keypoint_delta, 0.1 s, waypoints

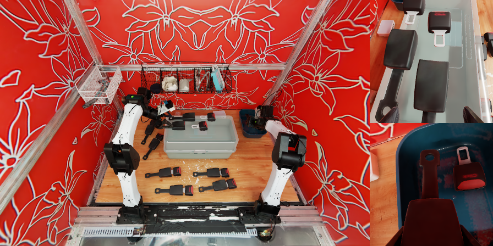R 454 790 666, -2 77 64, 97 18 -19, 50. L -82 607 529, 75 65 12, 12 4 -99, 69. Camera 887, 0 76 65, 100 0 0

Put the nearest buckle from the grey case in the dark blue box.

R498506506543504497461489512 L500500500501500495500499504
